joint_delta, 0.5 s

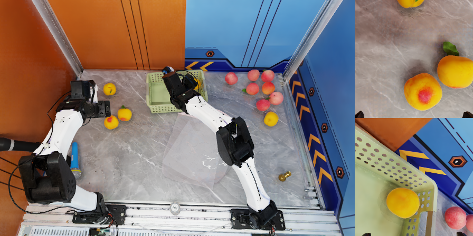R joints 37 137 118 -21 40 -21, 556 -18 155, 86 -16 -48, 24 -70 67, 71. L joints 7 89 69 -37 0 -1, 395 350 155, 54 6 -84, 12 -99 0, 82. Camera -99 -11 933, 51 3 -86, 3 -100 -1

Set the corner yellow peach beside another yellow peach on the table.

R506508491518507480501 L500500500500500500501
